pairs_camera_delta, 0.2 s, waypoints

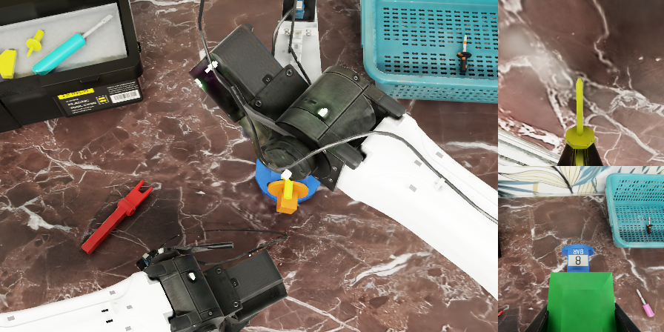R 54 -85 689, 12 -34 93, 99 7 -10, 50. L -54 224 793, 3 40 92, 77 -59 23, 9. Camera 857, -1 -41 -91

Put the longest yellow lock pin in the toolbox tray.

R: position x=+0 y=+0 z=-2 rotation rx=+0.0 ry=-0.6 rz=+0.3 grip=-42 | L: position x=-15 y=-25 z=-31 rotation rx=+1.3 ry=-0.1 rz=+2.1 grip=-9
